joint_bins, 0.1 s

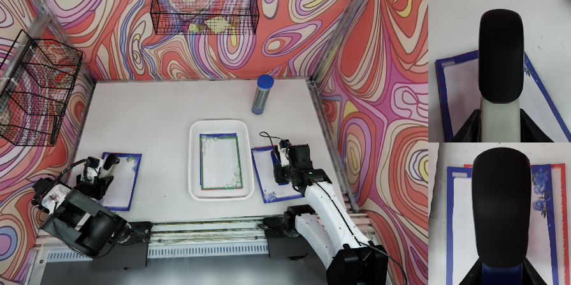R joints 4 47 24 -38 0 -2, 205 -288 71, 49 5 -87, 11 -99 1, 38. L joints 59 67 25 -41 49 80, 195 378 73, 70 -32 -64, -41 -91 1, 38. Camera -128 -10 900, 49 -3 -87, -3 -100 1

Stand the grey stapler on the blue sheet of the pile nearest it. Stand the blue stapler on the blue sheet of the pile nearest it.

128 128 128 128 128 128 55 128 129 127 130 128 128 58
